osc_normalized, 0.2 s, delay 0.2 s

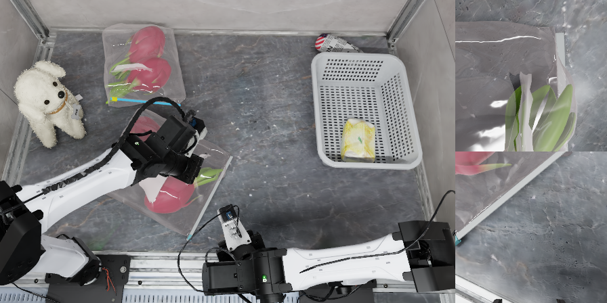R 68 -49 88, 52 25 -82, 40 -92 -3, 35. L 245 48 87, 21 -38 -90, -46 -85 25, 2. Camera -49 -31 909, 38 0 -92, 1 -100 1

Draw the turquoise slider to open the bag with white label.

[-0.022, 0.035, -0.038, 0.041, -0.064, 0.208, 0.25, 0.000, 0.000, 0.000, 0.000, 0.000, 0.000, 1.00]
